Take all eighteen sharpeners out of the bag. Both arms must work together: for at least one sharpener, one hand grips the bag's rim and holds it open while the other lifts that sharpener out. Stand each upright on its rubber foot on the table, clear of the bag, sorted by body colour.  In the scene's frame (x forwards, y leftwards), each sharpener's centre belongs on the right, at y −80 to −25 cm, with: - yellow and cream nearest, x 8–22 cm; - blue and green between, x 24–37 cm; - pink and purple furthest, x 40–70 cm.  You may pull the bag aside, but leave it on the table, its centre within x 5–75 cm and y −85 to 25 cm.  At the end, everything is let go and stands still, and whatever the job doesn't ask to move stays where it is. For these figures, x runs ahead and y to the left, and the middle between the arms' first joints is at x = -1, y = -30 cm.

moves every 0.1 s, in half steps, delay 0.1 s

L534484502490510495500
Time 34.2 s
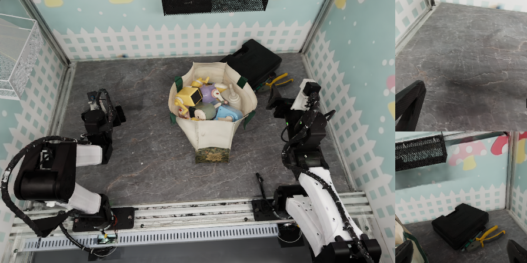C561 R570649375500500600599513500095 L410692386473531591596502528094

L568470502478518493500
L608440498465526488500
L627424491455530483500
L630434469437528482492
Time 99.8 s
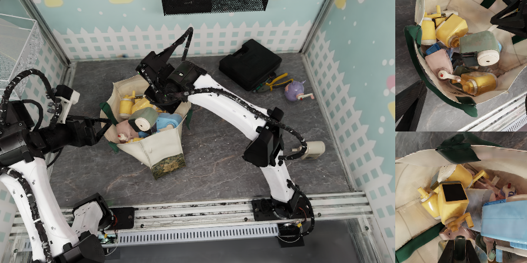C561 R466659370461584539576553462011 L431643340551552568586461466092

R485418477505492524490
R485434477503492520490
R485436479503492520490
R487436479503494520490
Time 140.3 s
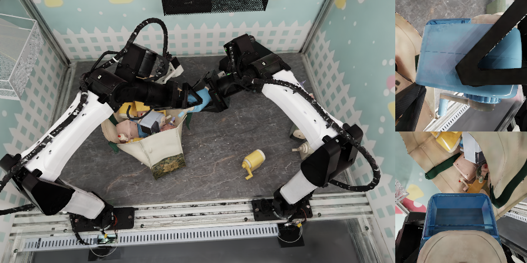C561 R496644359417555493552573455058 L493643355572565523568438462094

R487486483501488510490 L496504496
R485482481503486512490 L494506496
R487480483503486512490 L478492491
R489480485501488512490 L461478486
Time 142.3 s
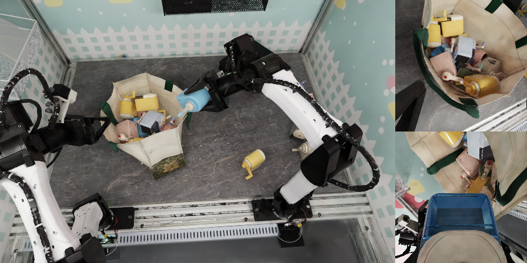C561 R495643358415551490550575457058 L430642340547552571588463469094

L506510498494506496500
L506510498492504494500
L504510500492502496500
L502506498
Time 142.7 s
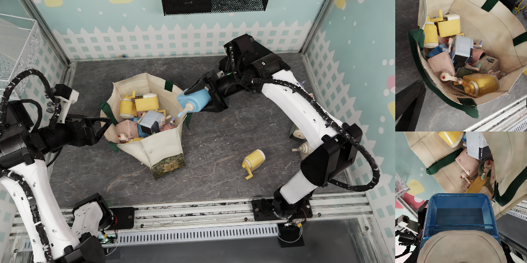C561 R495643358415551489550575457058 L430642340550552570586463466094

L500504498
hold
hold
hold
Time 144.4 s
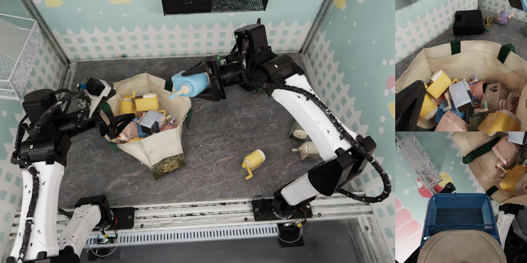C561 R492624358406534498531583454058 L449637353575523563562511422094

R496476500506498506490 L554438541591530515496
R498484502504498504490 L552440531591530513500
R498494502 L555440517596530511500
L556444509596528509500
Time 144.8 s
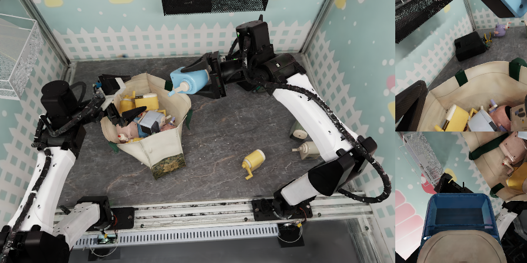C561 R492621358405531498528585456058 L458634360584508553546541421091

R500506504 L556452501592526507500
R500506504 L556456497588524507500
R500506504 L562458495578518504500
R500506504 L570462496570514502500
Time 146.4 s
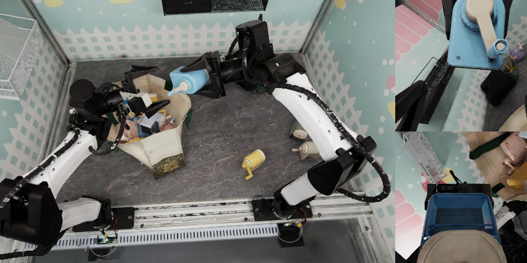C561 R492621358405530497529585456058 L477627360595486530527585455091

hold
hold
hold
L535496512500504502500
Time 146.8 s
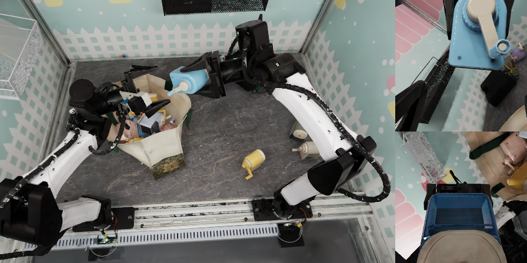C561 R492621358405530497529585456058 L477627360594486530527585454091

L569494526500508502500
L582494533500508504500
L574506532
L551512525498496504500
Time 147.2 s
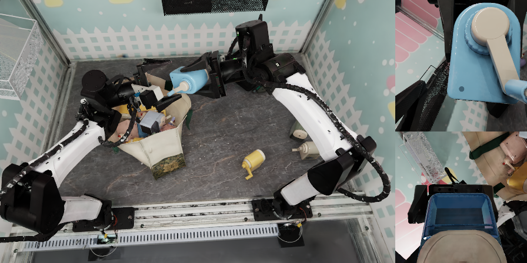C561 R492621358405530497529585456058 L486624363596485524525585454091

L539510520498494504500
L523512517498494504460
L513514513498496504460
L506514508498498502460
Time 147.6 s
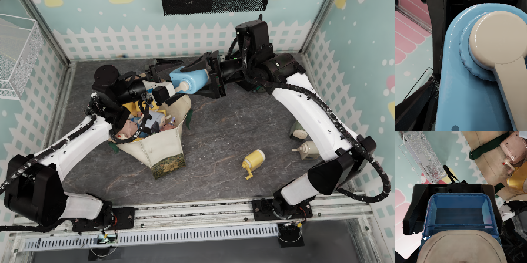C561 R492621358405530497528586457058 L492624365596486525524585454065

R502506496 L504508508500496502460
R502506496 L502508508500496502460
R500506496 L504508508500496502460
R502506496 L502508508
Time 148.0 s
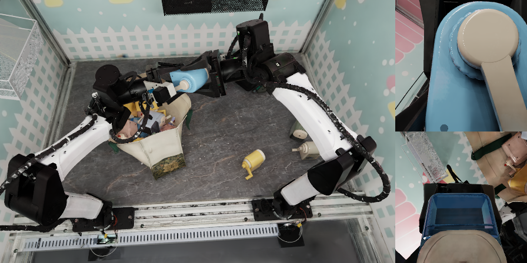C561 R492620359405530498528586458058 L492624365596487525524585453058

R500506496 L502508508
R500504496 L502506508
R500504496 L502506508
R500502496 L500504506
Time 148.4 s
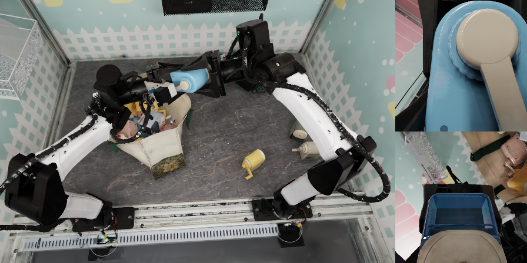C561 R492621359405531498528586457058 L493625365596487525524585453058

R498500496 L500502506
R498500494 L500502504
R498500494 L500502504
R498500494 L500502504
R498500494 L498502504
R498500496 L500500504
R498500494
R498500494 L498502504
R498500494
R498500496
R498500496498498500522
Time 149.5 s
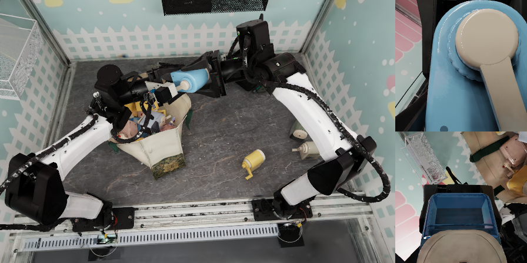C561 R492621359405531499528586457058 L493625365596488526524585453058

R498500496498498500522
R498500496500498500520
R503498512504504500500 L501490484504508498490
R507498520508508500500 L501480474506510496490
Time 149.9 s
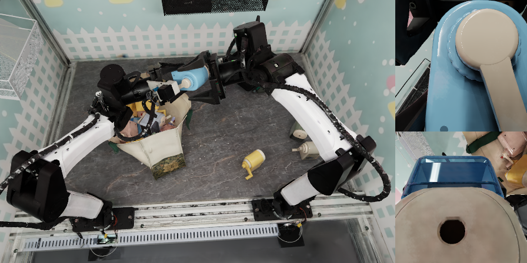C561 R491621356405530493530584455079 L493628369595490531525584452058

R505498520508508500500 L501480474506512496490
R505498518508508500500 L501480476506510496490
R527490518506506500500 L499482480506508496490
R547482513506506500500 L499486484504506498490
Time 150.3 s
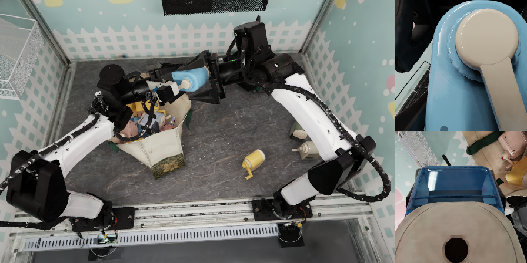C561 R491621357405530495530584455079 L493627368595489528524585453058

R578472506 L499490490
R595456489 L498496496
R599446478506492502500
R594450467504488502500 L500504504
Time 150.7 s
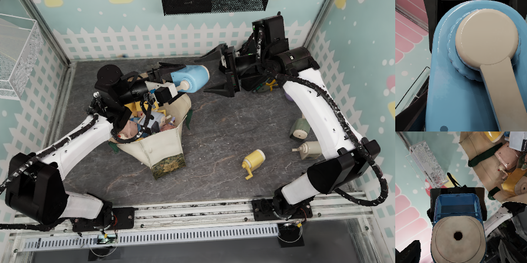C561 R504619363405532502527585455079 L493625365596487525524586454058

R556474463498486502500 L500504504
R524500467492486502500 L500504504
R502512470490488501500 L500504504
R495504478492490502500 L502504502
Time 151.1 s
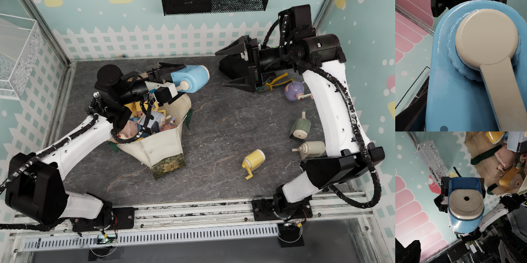C561 R514613361405531502527586458079 L493625365596487525523585454058

R495502484494492502500 L502502502
R495500486494492502500 L500502504
R495498490496494502500 L500504504
R496494492 L500502504
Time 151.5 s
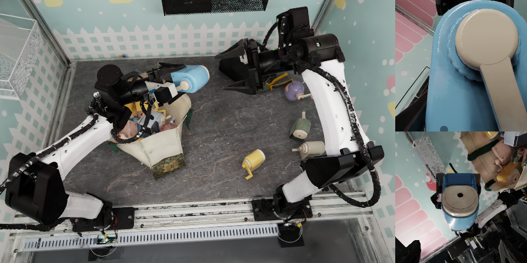C561 R514614359405531499528585456079 L493625365596487525523585454058

R498492494
R500492498
hold
hold
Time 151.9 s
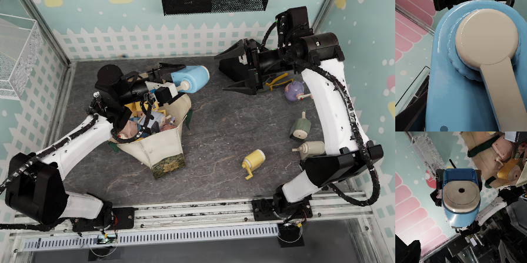C561 R514614358405531497529585456079 L493625365596488525523585453058

hold
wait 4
R486510505498490508508
R471518508493480516508
R449528511491470524506
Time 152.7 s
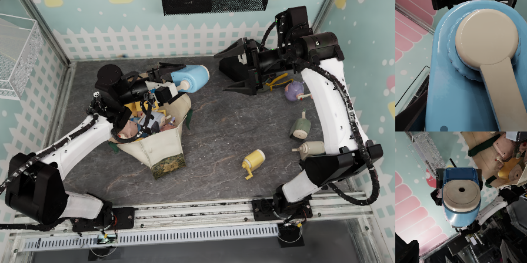C561 R513614358404529495528585456084 L493625366596488526523585453058

R437534513486466527500
R422528502491472524500
R414516491497482520500
R425502488501490514500
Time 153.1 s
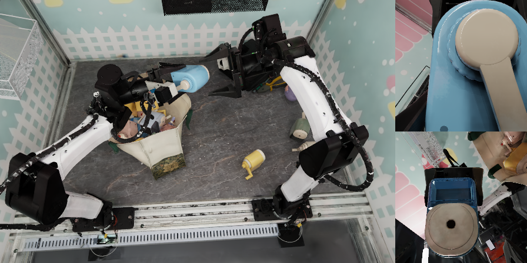C561 R502622360404519478527584452088 L493625366596488526524585453058

R443480489507498512500
R470470494510502509460
R488476499510506505460
R500484502506508502460
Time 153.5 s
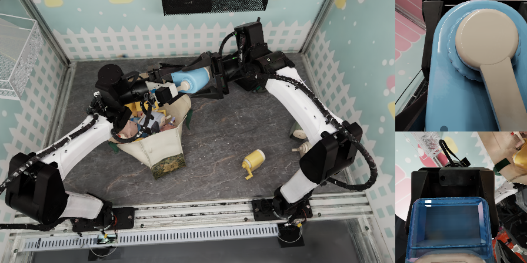C561 R493622358405514473525585454064 L493626365596489525522585452058

R500492498502506500460 L498494504504496496490
R500492498502506500460 L498494504504496496490
R502492498504506500460 L498494504504496498490
R502494498504506498490 L498496504504496498490
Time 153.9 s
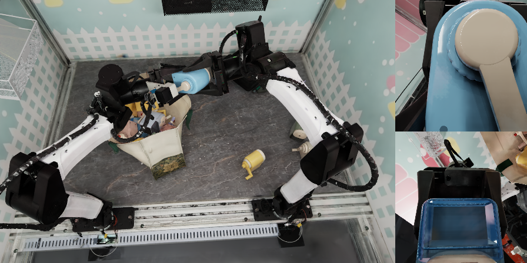C561 R493621358404513474524586454058 L494626365596489524522585451057

R502494500 L498498504
R502496500 L498498506
L498500506
L498500506
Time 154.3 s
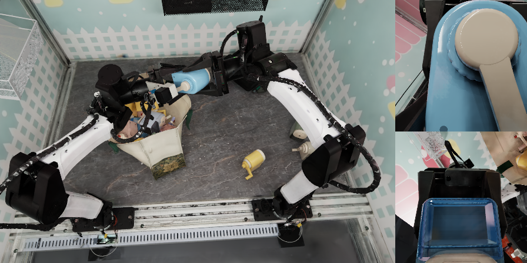C561 R493621358404514476524586455058 L494625365596488524522585452057

L498502506
L498502506
L498502506
L498502506
L498502504
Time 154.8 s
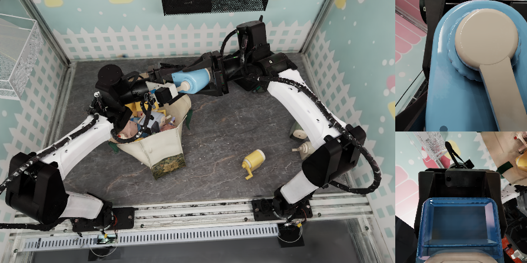C561 R493621358404514476524586455058 L494625365596488524523585453057

L498500504
hold
R500496498
R500496498
R500496498 L498500502500498500522
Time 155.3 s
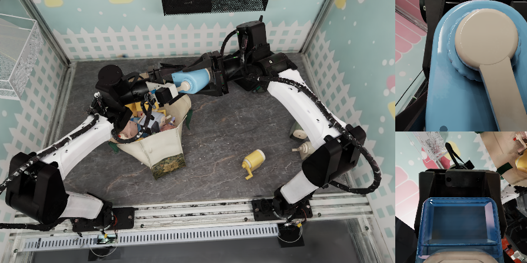C561 R493621358404515477524586455058 L494625365596488524523585453057

R500496498 L498500502500498500522
R500496496 L500500502500500500519
R500496498 L505512484494512504500
L507514482494514506500
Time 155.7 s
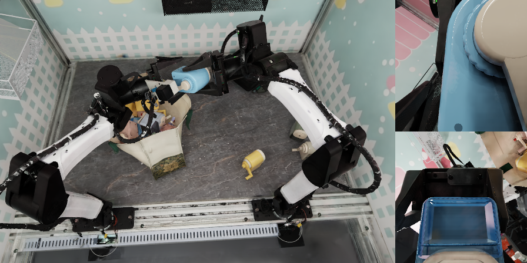C561 R493621358404515477524586455058 L493623368594485531528586458078

L507514482494514506500
L485516477494514506500
L462518472494512504500
L430522462494512504500
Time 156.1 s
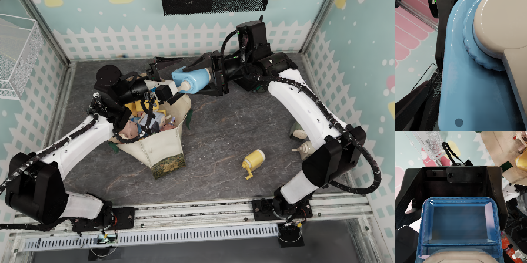C561 R493621358404515476524586454058 L491624367594486530527586457078

L412520455496512502500
L410514455488510499500
L418512455476510499500
R529512488495504488490 L438512462458504498500
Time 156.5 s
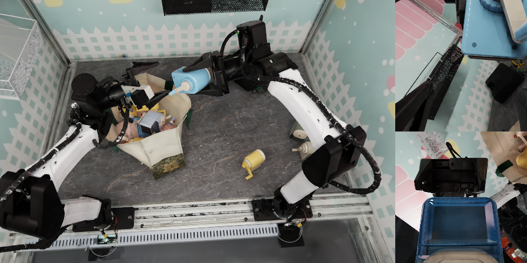C561 R493620357404514476524586454058 L475626365593486535530585456078

R558522471489508475490 L452514469446500495500
R583560483480516461490 L459526476428494492500
R596600499471522450490 L457538482416488489500
R599640514461524444490 L455548483407482487500
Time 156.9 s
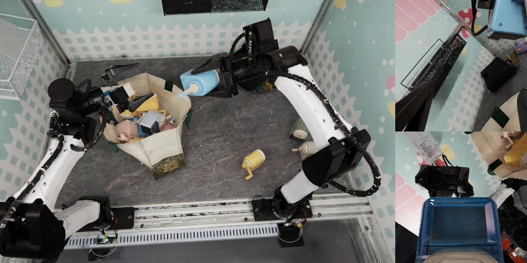C561 R500623356405522479530581449058 L464623361589489543536575445078

R597660521455524443490 L451550481405476485500
R593674525451520443490 L449548475407474483500
R593682521445518445490 L446550471409472483500
R594680511443516449490 L444552463409470479506
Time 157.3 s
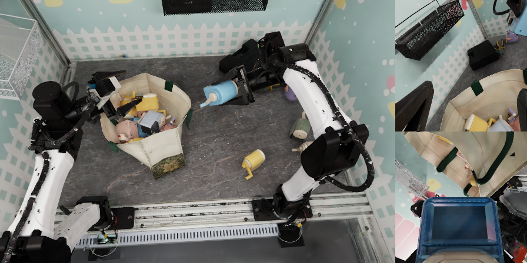C561 R515642362410541487538562431058 L454627359581503559551548428078

R596676503443514451490 L444554457409470477506
R597670489440512455490 L447554451411468473507
R597668481438510454490 L449550447413468471500
R596670469432506454490 L455550445416468469505
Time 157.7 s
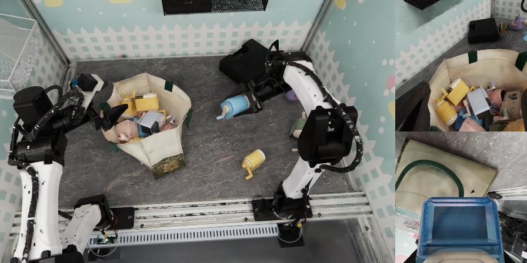C561 R528667368418556484540535415058 L442632354567520572570516430085

R592668463428504454490 L459550444418468465500
R535632486442492457490 L469550442422470466505
R481596511454482459490 L477548441426470466500
R424542526478476471490 L487542445434476466505
